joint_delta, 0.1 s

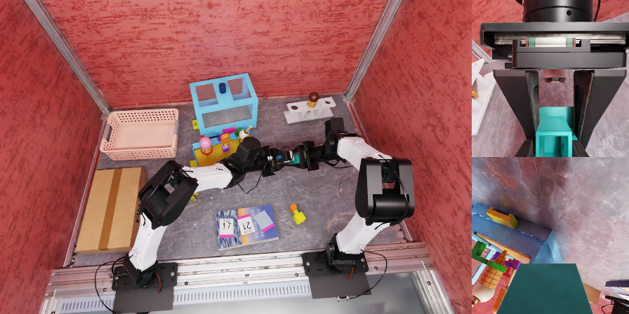R joints -4 99 60 -37 -49 76, 343 -209 94, 24 72 -65, -90 -9 -43, 30. L joints -48 125 78 26 24 35, 336 -186 117, 25 -91 -33, -90 -9 -43, 26. Camera -119 4 887, 53 -1 -85, -6 -100 -2

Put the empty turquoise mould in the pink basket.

R500500500501500500489 L500500500500500500486
